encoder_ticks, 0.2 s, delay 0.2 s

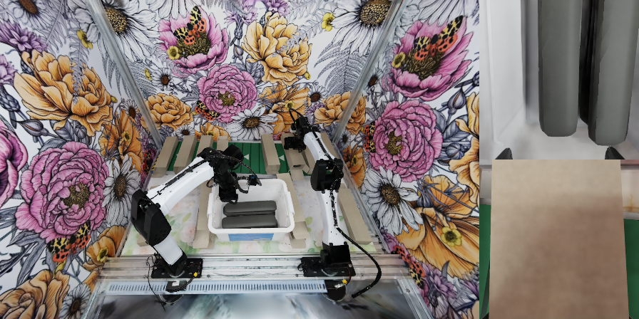R joints 2 149 144 -56 -6 2, 611 -257 84, 49 13 -86, 7 -99 -11, 70. L joints -40 94 91 -77 11 46, 227 70 187, 0 -24 -97, -100 -5 1, 66. Camera -176 30 853, 67 2 -74, 0 -100 -3
2072,3744,3687,1413,1980,2070,70,1594,3115,3079,1170,2170,2567,66

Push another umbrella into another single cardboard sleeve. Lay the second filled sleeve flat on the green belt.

2072,3736,3687,1416,1978,2073,63,1594,3115,3079,1170,2171,2567,66
